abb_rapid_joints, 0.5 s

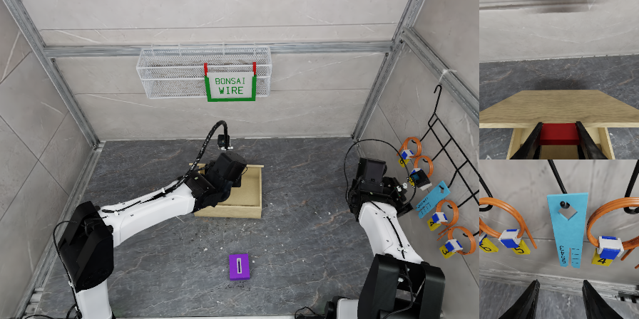R joints -15 76 50 -16 56 43, 283 -525 221, 18 -90 -39, -98 -17 -8, 51. L joints -49 108 88 -20 -38 -26, 415 -17 223, 85 -5 -52, -6 -100 -1, 36. Camera -129 -58 885, 65 0 -76, -1 -100 -1
T_ROB_R: MoveAbsJ [-14.8,76.4,49.9,-16.4,55.6,42.8], vmax, fine, tool0;
T_ROB_R: g_MoveTo 50.9;
T_ROB_L: MoveAbsJ [-48.9,108.0,88.0,-20.1,-37.8,-26.4], vmax, fine, tool0;
T_ROB_L: g_MoveTo 36.0;

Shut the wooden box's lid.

T_ROB_R: MoveAbsJ [-2.5,74.9,59.2,-44.9,65.3,64.9], vmax, fine, tool0;
T_ROB_L: MoveAbsJ [-53.8,104.2,73.3,-15.3,-40.3,-32.5], vmax, fine, tool0;
T_ROB_L: g_MoveTo 33.4;
